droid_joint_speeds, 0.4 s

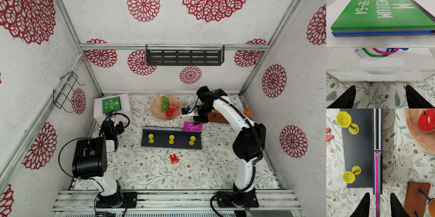R joints 20 118 112 -78 -14 -65, 384 -121 158, 5 27 -96, 100 -6 4, 30. L joints 10 98 32 38 -3 -2, 418 387 79, 86 21 -46, 24 -97 0, 73. Camera -115 75 894, 63 -1 -78, 0 -100 0

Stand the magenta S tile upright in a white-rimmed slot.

[0.00, 0.01, 0.00, 0.00, 0.00, 0.00, 1.00, 0.00, 0.00, 0.00, -0.01, 0.00, 0.01, 0.21]
